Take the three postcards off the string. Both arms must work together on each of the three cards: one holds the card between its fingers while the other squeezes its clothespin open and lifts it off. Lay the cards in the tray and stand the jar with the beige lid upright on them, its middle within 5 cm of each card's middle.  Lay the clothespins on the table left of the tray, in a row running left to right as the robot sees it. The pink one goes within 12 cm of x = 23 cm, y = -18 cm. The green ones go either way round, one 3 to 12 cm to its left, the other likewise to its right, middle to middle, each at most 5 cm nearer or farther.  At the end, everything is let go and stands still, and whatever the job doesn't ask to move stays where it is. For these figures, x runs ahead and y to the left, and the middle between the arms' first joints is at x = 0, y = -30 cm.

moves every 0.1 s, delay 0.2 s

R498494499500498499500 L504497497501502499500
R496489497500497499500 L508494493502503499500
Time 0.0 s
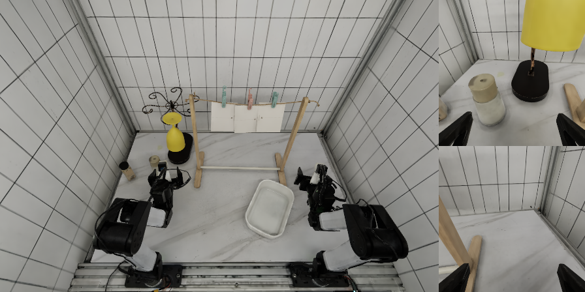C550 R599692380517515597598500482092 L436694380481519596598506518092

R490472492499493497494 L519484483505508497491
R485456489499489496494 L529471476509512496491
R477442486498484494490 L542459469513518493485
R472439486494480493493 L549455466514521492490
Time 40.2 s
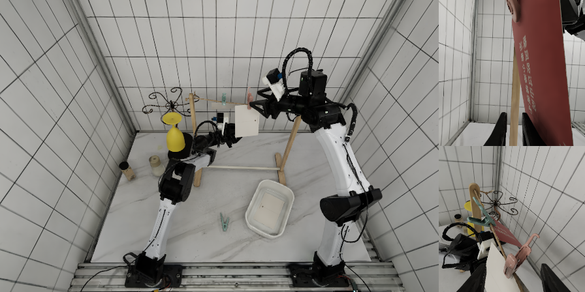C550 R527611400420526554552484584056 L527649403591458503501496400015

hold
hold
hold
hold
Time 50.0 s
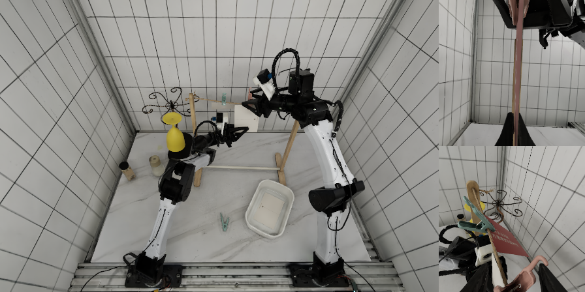C550 R521615404418527550548486587052 L526649403591458503502497400001

R501495498 L501503500
R501495498 L501503500
R501495498 L501503501
R501495498 L501503500
R501494498501501500495 L500503500
R501494499501501500495 L500503500
R501494499501501500493 L500502500
R501497500 L500503500
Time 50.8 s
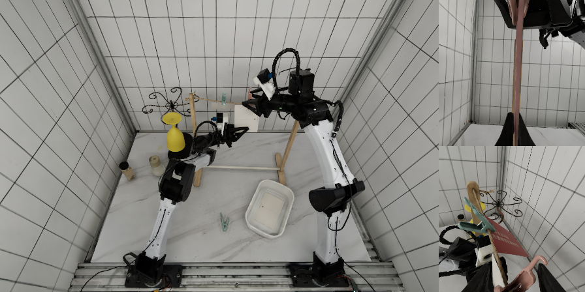C550 R521614404418526550548486587048 L526649403590457503502497400001

R500503502 L501503500
R500506502 L501503500
R500505502 L500502500
R500506503 L500503500
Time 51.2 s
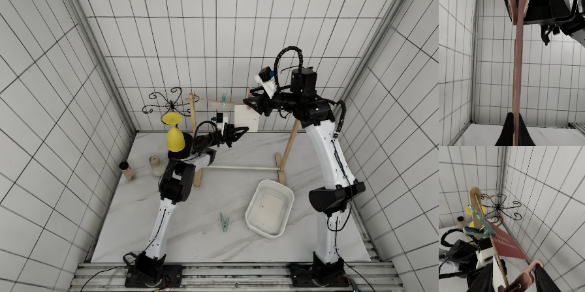C550 R521611403417525551548485586043 L526649403590457503502497400001

R500506503 L500502500
R500507504 L500502501
R499508504499500499494 L500502501
R499509504499500499494 L500502501
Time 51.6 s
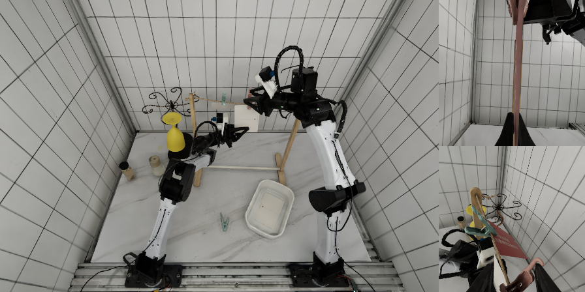C550 R521611403418525551549485586043 L526649403590457503502497400001

R499508504499500499490
R499508502499499499493
R499505500
R499505500
